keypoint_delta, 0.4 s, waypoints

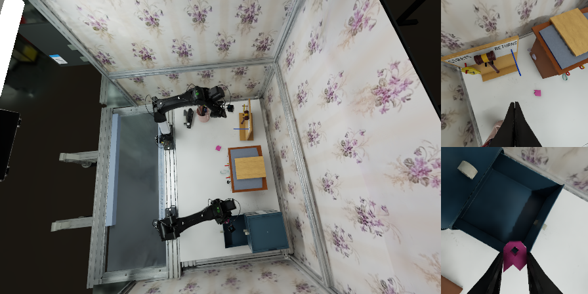R 28 1177 -139, 26 86 -44, -81 -5 -58, 33. L 22 992 476, 58 79 -19, -30 -1 -95, 0. Camera 1279, 0 96 27, 100 0 0

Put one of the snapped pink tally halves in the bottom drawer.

R547479401504498504523503513 L500500500500500500500500500
